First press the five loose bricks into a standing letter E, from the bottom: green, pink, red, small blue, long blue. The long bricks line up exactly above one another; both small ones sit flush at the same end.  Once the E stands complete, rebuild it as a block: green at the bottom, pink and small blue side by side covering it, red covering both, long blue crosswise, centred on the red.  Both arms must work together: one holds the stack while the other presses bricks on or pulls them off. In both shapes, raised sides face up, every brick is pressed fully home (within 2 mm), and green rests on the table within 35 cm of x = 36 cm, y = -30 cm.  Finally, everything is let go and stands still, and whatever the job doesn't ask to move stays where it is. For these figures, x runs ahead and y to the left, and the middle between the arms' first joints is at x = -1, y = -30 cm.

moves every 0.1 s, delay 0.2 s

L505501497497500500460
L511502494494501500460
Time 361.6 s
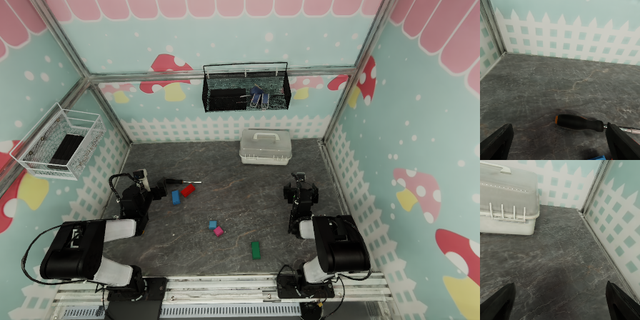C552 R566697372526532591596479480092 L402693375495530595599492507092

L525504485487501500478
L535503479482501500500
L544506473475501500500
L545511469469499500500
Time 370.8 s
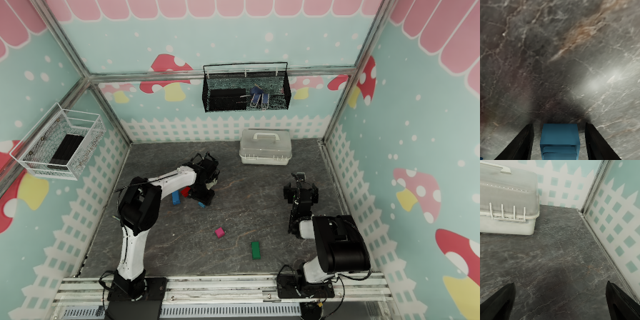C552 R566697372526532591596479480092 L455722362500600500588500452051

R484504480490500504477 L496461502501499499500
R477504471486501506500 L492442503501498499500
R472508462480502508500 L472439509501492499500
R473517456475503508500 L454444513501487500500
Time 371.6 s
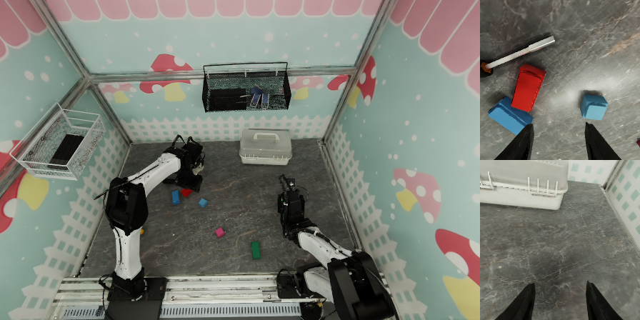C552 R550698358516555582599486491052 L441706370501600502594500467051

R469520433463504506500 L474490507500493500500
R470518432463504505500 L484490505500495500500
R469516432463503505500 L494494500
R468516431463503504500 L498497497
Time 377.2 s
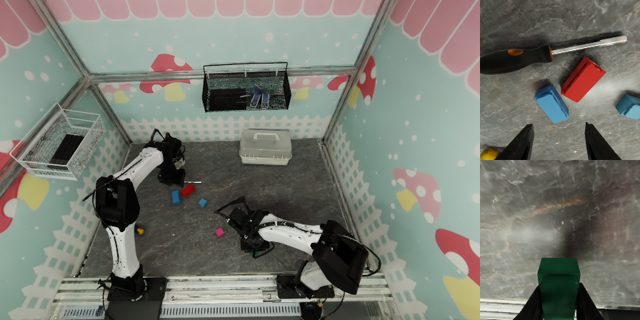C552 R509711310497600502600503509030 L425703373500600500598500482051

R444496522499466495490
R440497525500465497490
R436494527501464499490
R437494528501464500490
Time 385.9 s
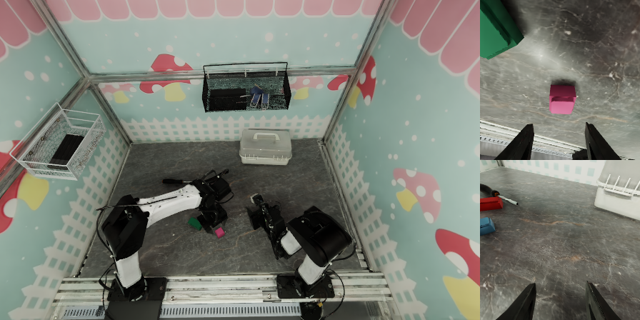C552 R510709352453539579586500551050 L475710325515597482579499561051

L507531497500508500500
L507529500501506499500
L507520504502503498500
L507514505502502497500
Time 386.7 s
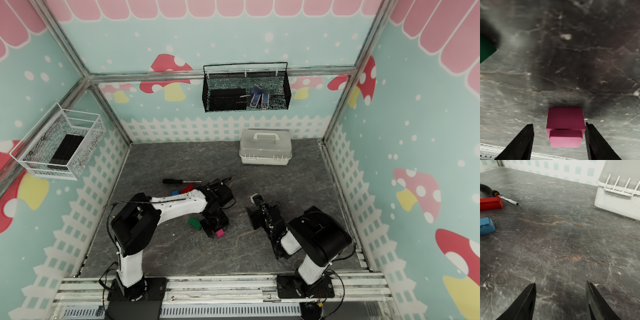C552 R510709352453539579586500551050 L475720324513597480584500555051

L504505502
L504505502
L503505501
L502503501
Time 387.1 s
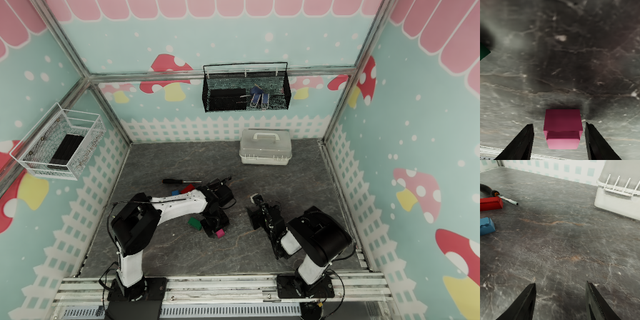C552 R510709352453539579586500551050 L476720324513597480584499554051

hold
hold
hold
hold
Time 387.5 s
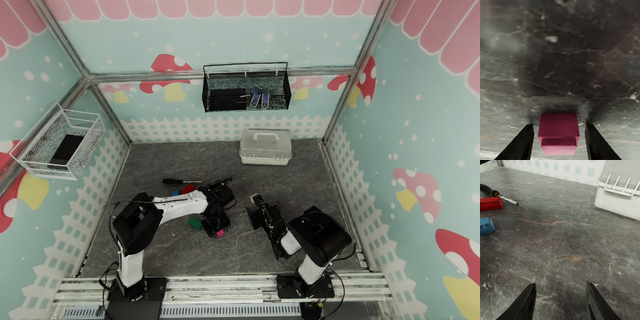C552 R510709352453539579586500551050 L477721324514597481585499553051

L500500500500499500460
L500500500500500500460
L500500500499500500469
L500500500499500500470
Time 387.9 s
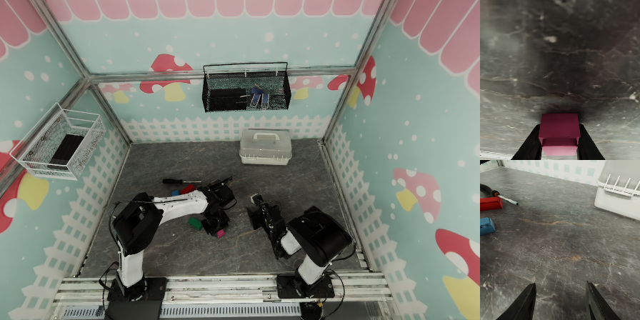C552 R510709352453539579586500551050 L477721324514597481585498553031

L500500500500500500470
L499500500500500501470
R493500496500498500500 L499491500
R487501492499495500500 L500482500
R470501481498489499500 L487465505499494500490
R455502471498484498500 L476451512500489499490
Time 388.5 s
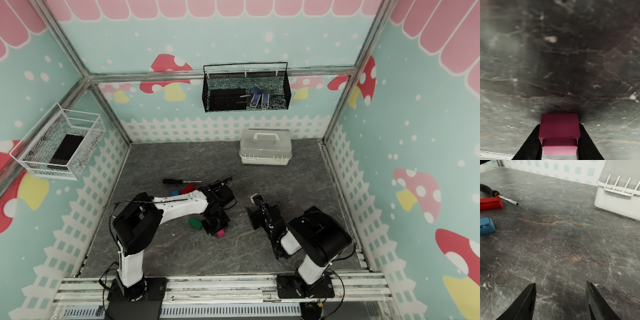C552 R510709352452539579586500552050 L476721324513597480585499553031

R444502463497480498500 L456454520501481499490
R442503463497480497500 L442461528502475498490
R442504463497481497500 L434477528501472499490
R441505463497481496500 L432491523499472501490
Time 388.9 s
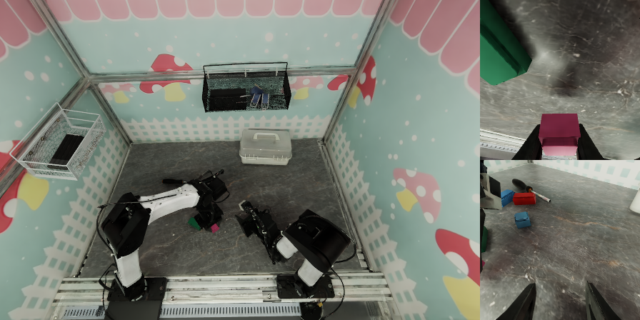C552 R493709340437541566572500569050 L466710331517597484576498565031

R442510466496482496500 L446499518499475501490
R444517469496483494500 L458503514500478500490
R453525481496488494500 L480504507502486499490
R460528491497492494500 L497504503504492498490
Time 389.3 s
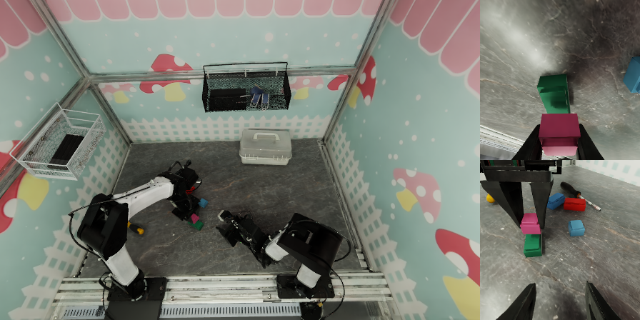C552 R473708329424541550555500583050 L446712337519597485554503584031

R473526499498496496500 L505499503505496498490
R482521501499497497500 L506495504505497498490
R490512499 L504491505505498498490
R492505498 L502491504504498498490
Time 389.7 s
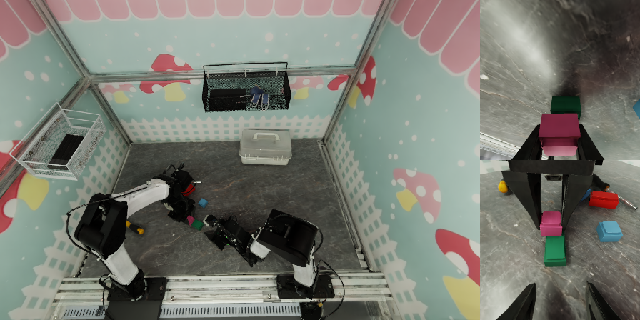C552 R464715328424547545550500586050 L444715336519597485550503587031

R493501497 L502491503504498498490
R494502497 L502491503504498498490
R494502497 L501492502503499499490
R494502497 L501495502
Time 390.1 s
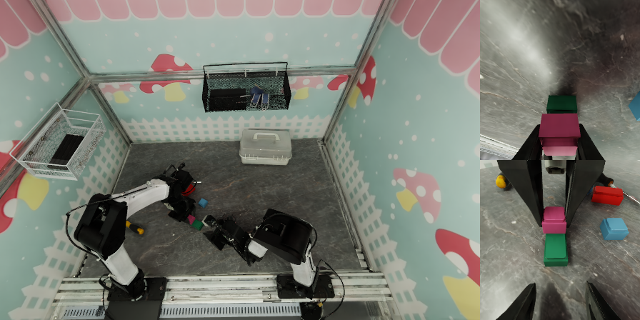C552 R463716328424547544550500587050 L444714337520597487549501587031

R495503497
R497503498
R499502499
hold
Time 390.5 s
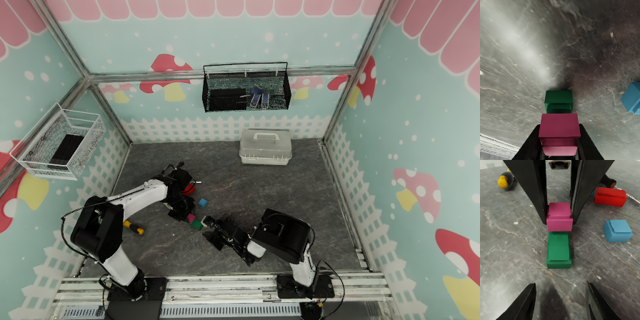C552 R462717328423547543549499587050 L445713337521597489548499588031

hold
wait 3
R493504503500500501500
R487508506501500502500
R479510511501499503500
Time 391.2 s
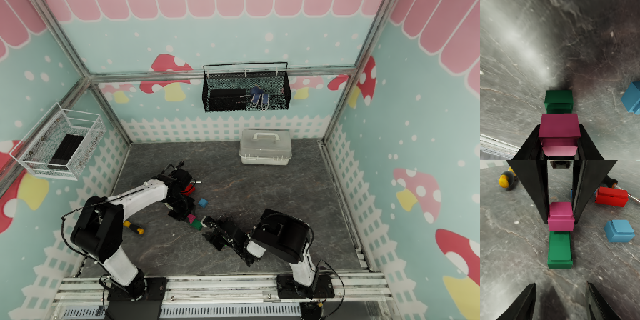C552 R462717328423546543549499587050 L445712337521597489548499588031

R475509513501499503500
R479503512501500503500
R485499510
R494499505
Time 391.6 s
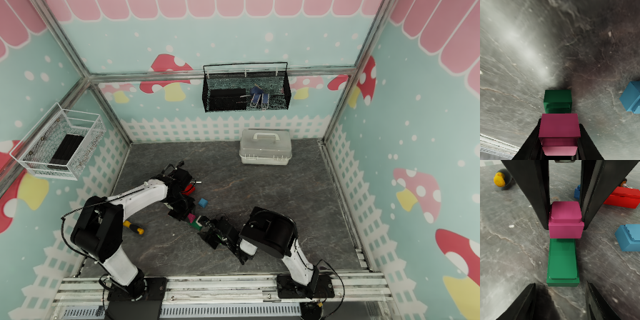C552 R455721331422545543548500588050 L445712338521597490548499588031

R499501502
R502503501
R502504501
R502504501
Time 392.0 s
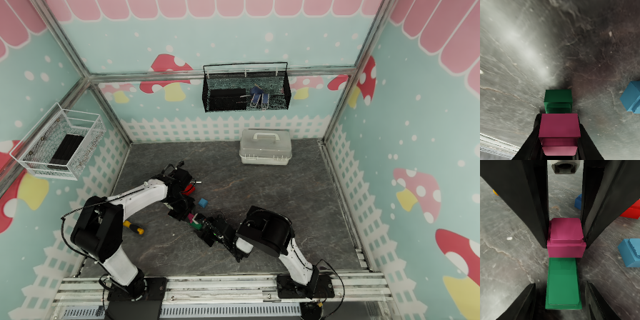C552 R452720332421543543548500588050 L445712338521597490548499588031

R502504501
R502502501
R502501501
R502501501
hold
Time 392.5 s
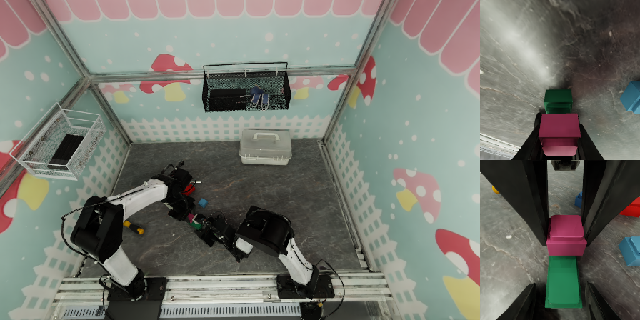C552 R452720332421543543548500588050 L445712338521597489548499588031

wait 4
R501501500500500499460
R501501500500500500460
R501501500500500500468
R501501499500500500470
R500501499500500500470
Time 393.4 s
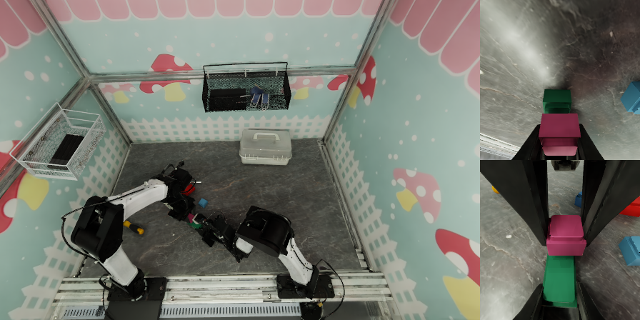C552 R452721332421543543548500588031 L445712338521597489548499588031

R500500499500500500470
R501500500
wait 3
L500503498500502500490
L500505496500505500490
L500506496500505500490
L501507496500504500490
L501508496
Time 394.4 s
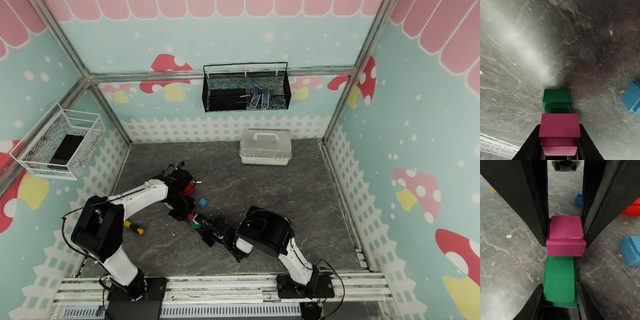C552 R452721332421543543548500588031 L445713337521597489550499587031

L501509496
L500508496
L499507497
L499506497
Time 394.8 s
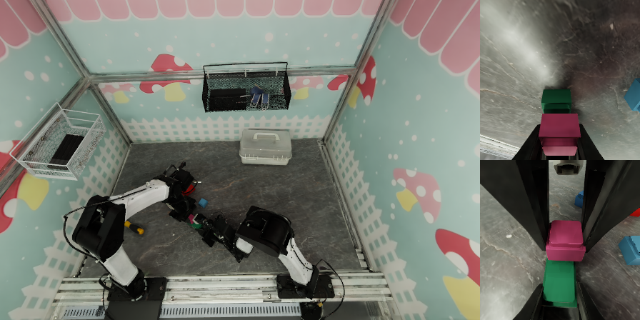C552 R452721332421543543548500588031 L446713337521597489552499586031

L498505497
L498505497
L499504498
L500502500
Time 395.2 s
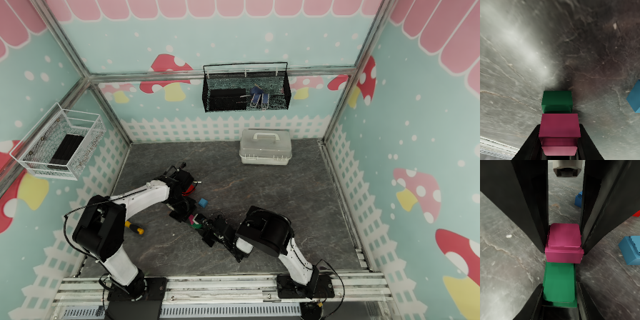C552 R452721332421543543548500588031 L446714336521597488552499586031

hold
hold
hold
hold
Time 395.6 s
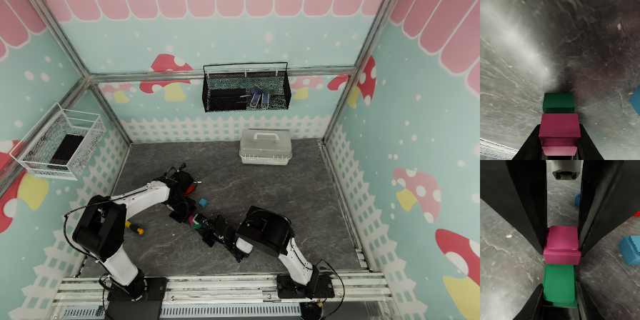C552 R452721332421543543548500588031 L446715336521597489552499585031

L499500499
hold
L499500498
L500500499
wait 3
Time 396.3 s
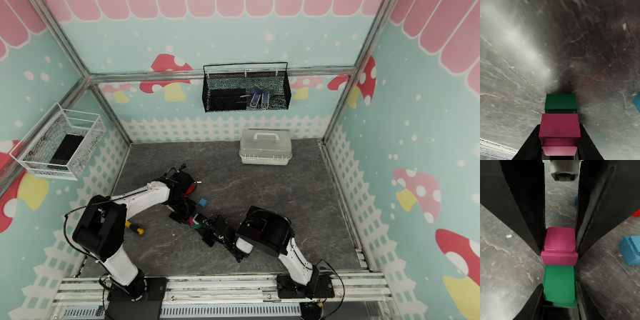C552 R452721332421543543548500588031 L445715336521597488552499585031

hold
hold
L501499501
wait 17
L500501500
L500502500
L500505500
L500508500
L500511499
L499513497
L499515496
L498518495
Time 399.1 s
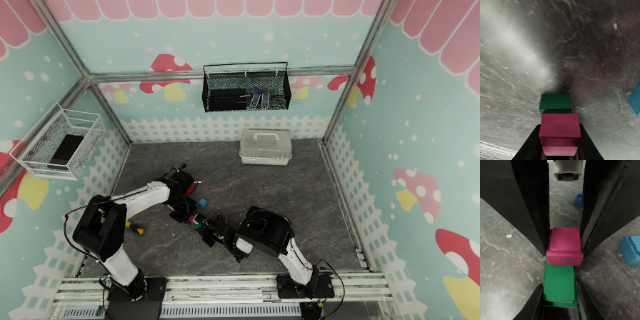C552 R452721332421543543548500588031 L446715337521597490552498585030

L498521496
L498525495
L498525496
L498524495
L498518495
L498512495
L498508495
L498505495
L498505495
L498505496
L499505496
L499505497
L499505497
L499505497
L499505496
L499505497
L499501497
L499496497
L497496498
L495495499
L495496499
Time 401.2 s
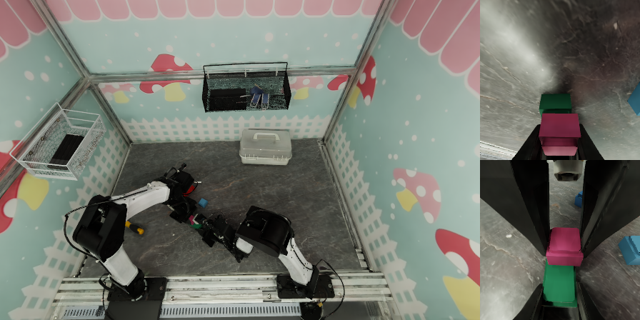C552 R452721332421543543548500588031 L446715337521597489553498585031

L496498499
L498499497
L499500497
L499500497
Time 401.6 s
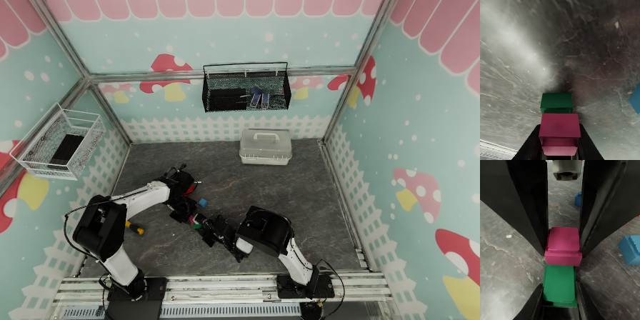C552 R452721332421543543548500588031 L446715336521597489553498585031

L498500497
L498500498
L498500498
L498500498
L498500498
L498500498
L498500498
L498500498
L498500497
L499500498
L499500498
L499500498
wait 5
L500501500
L500502500
L500505501
L500507501
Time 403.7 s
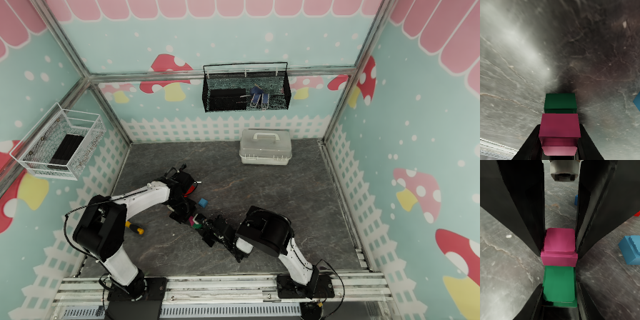C552 R452721332421543543548500588031 L446715336520597488553500585031

L500510501
L500512501
L500514501
L500516500
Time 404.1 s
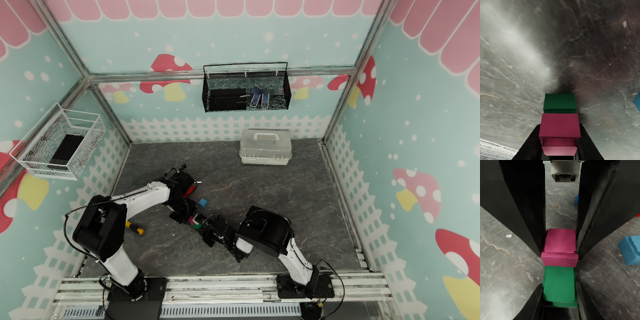C552 R452721332421543543548500588031 L446715336521597488553499585031

L500521499
L500526499
L499525500
L500522500
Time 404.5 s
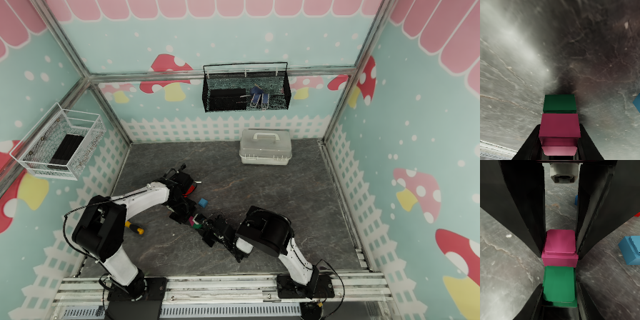C552 R452721332421543543548499588031 L446716336522597489552498586031

L499514499
L499507499
L499503499
L500500500
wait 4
R500500500500500500523
R500500500500500500523
R500500500500500500521
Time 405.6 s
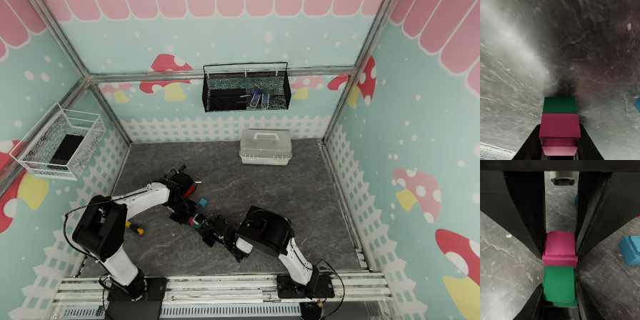C552 R452721332421543543548499588031 L446717336522597489552498586031

R499498500 L501500502
R499498500 L501500503
R499498500 L501500503
R505497497 L501500503
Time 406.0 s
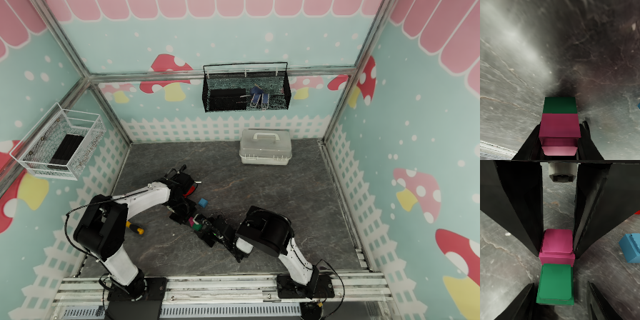C552 R452721332421544543548500588052 L445717335520597487552500585031

R512495493 L501500502
R527484490500502501500
R538472489501503501500 L501500502
R543460502502509502500 L501496502501504499490
R543451519503514505500 L501492503501509499490
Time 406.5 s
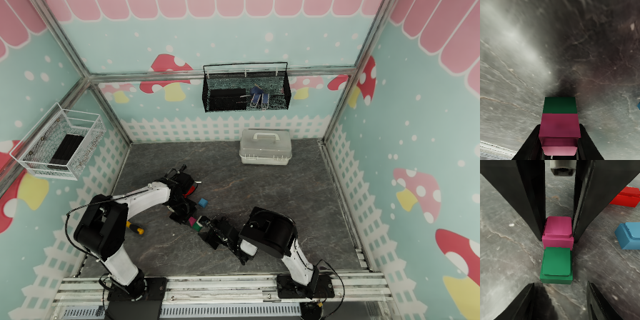C552 R459720329422546543548500588052 L445717335520597487552500585031

R550463532503519504500 L502492504501526500490
R558481535501522502500 L502495502500541501490
R563498534500523500500 L502499498499556502490
R563502534500523500500 L501500494499565502490
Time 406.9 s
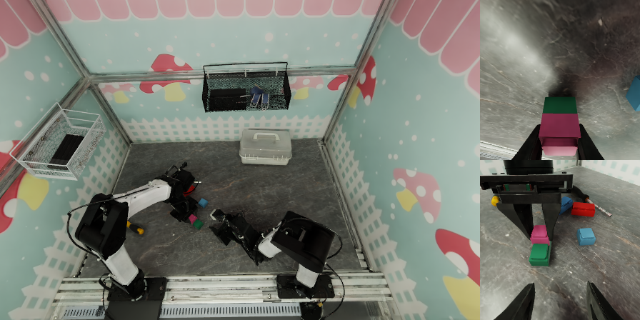C552 R473706333426541553558500581052 L447715338520597488563497577031

R560499534502523502500 L501499492499570502490
R557494534504522503500 L500498492499572502490
R546493530506518504500 L499498491499573503490
R538492526507515504500 L498498491498574504490
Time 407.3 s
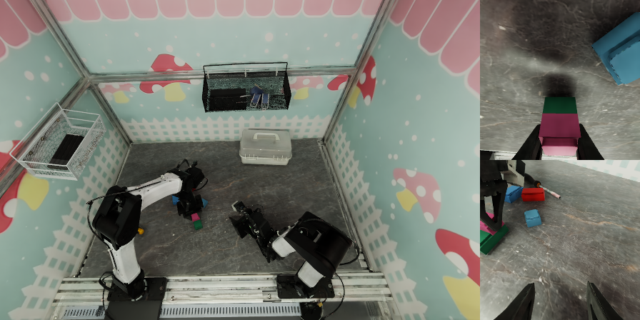C552 R494710343442545568576500565052 L450715339508598481596497527031

R524492520507511504500 L497498491498574504490
R516495515506508503500 L497498492499574504490
R508494511505505503500 L496498492499574503490
R505492509505503503500 L496498493499574503490
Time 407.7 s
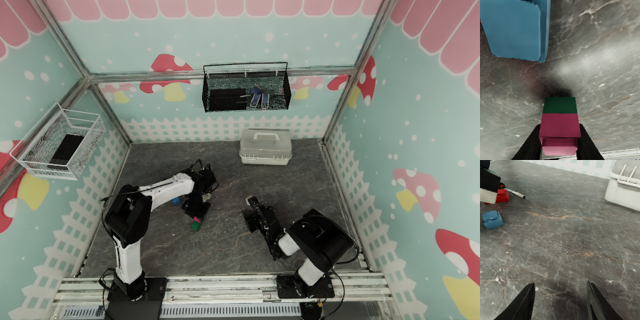C552 R506711349453543577585500553052 L452715338491598482590500456031

R503492507504502502500 L495498492499574503490
R502493506504502502500 L495497493500573502490
R501495504503501501500 L496493496502571500490
R501495504503501501500 L498493498502569499490
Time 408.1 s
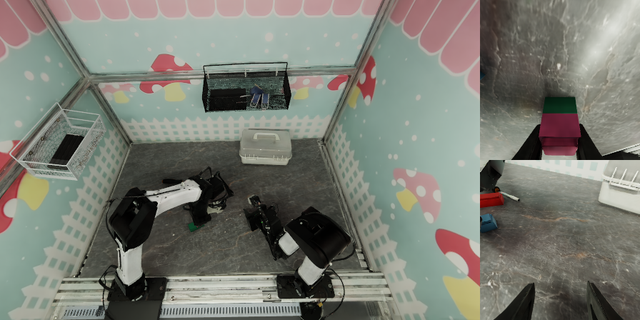C552 R508710350454541579586500551052 L452717334477597491537500407031

R501496504 L499494501503560499490
R501498503 L500495503503553498490
R501499502 L501499504503537498490
L502503504502525498490
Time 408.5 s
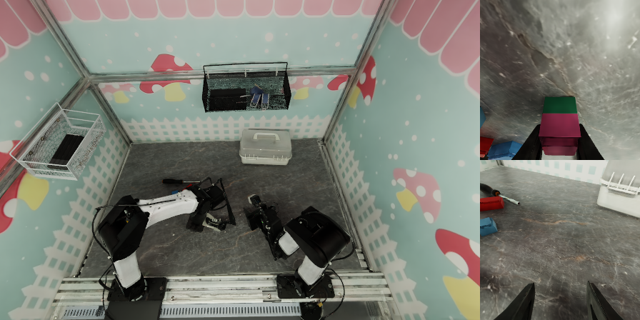C552 R508709351454539580586500550052 L450716332476597507468499405031

L504502504502514497490
L503501503502508497490
L502501501501504497490
L502501500501502497490
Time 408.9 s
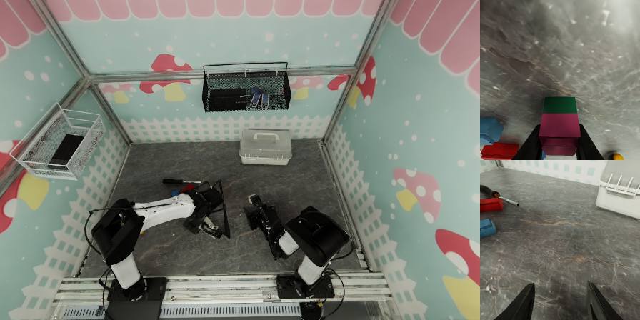C552 R508709352454539580587500550052 L450716332477597512450498413031

L502501499501501497490
L501501499501500497490
hold
hold
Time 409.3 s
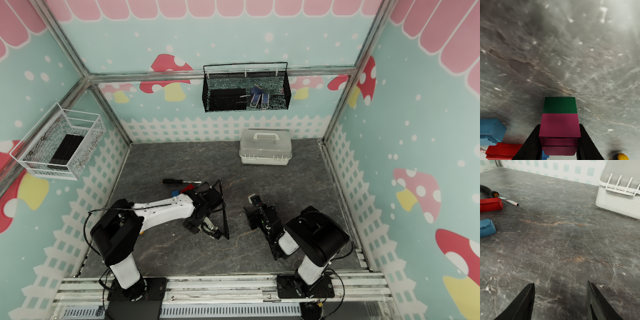C552 R508709352454539580587500550052 L450717333478597513448499415031

hold
hold
hold
L501500500500499499521
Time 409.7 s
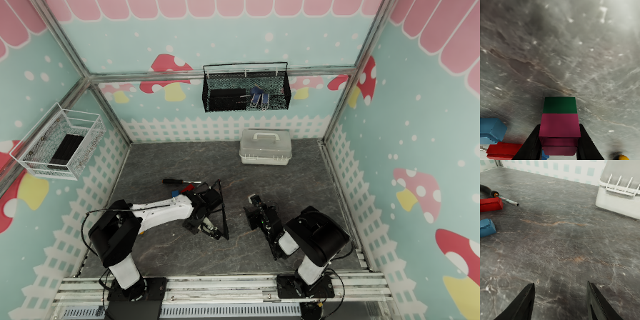C552 R508709352454539580587500550052 L450717333479597514447501415031

L501500500500500499521
L501500500500500500519
L499499498
L498499499
L498499499
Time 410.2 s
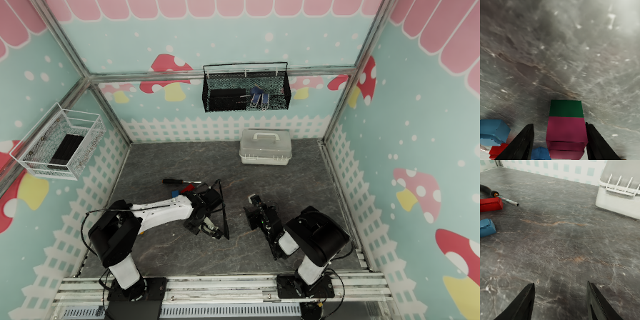C552 R508709352454539580587500550052 L451717333481597515448503415050

R494500496500498501500 L498490499
R488500491501496501500 L498482499
R471500480502490502500 L498460503500497501500
R457499470503485503500 L498441507500494500500
R447498461504480504500 L491440521501482499500
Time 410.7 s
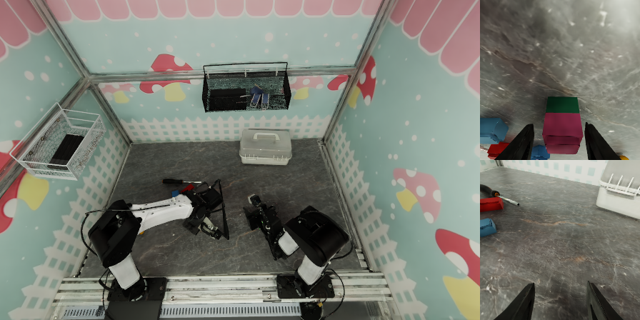C552 R506709350452538579585499552052 L451714333479597513448500415050

R445496459505480505500 L481450530500470500500
R444494459505479506500 L471474536497460502500
R442492460505479507500 L470493537494456504500
R440491465505480508500 L472505536493455503500
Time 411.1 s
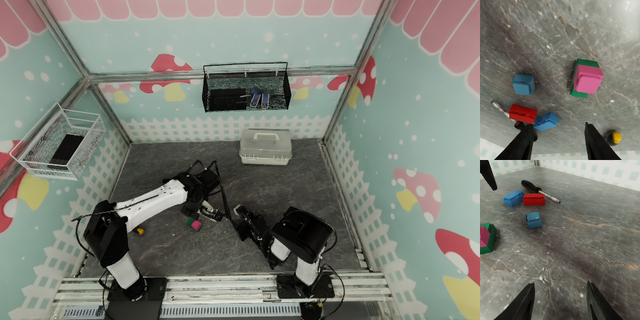C552 R491711338437537568573499569052 L451697343482597514464507407050

R438493467505481508500 L475505537494454502500
R446501479504485507500 L477502539496453501500
R454507489503489506500 L478502540497452501500
R469508498502493504500 L478512536496454501500
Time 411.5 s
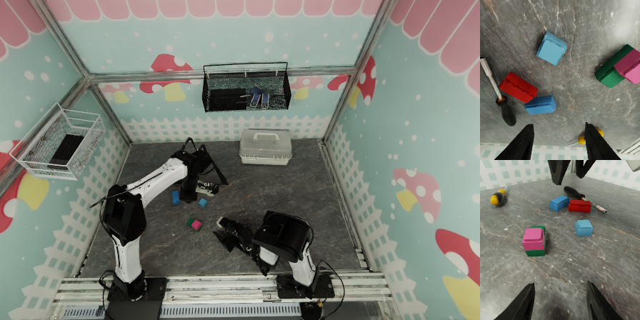C552 R472712327423532555557500582052 L442697358478597501509503400050

R478505499502495504500 L479521532495455501500
R486499496501496503500 L482530522495463501500
R490497494501496503500 L487534515495470501500
R493496493501496503500 L492527506496479501500
